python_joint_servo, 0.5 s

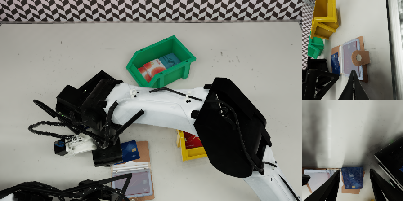R joints 63 130 105 -58 1 -40, 206 115 30, 7 11 -99, 97 23 9, 63. L joints -89 60 7 4 -34 27, 102 83 24, 57 -52 -63, -75 -2 -66, 0. Camera -122 -3 715, 58 0 -81, 0 -100 0
right.servo_j([1.106, 2.263, 1.841, -1.009, 0.011, -0.693])
right.gripper.move(0.063)
left.servo_j([-1.548, 1.055, 0.131, 0.069, -0.592, 0.464])
left.gripper.move(0.000)

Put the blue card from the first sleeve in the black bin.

right.servo_j([1.108, 2.254, 1.817, -1.001, 0.013, -0.690])
right.gripper.move(0.062)
left.servo_j([-1.546, 1.061, 0.142, 0.063, -0.569, 0.476])
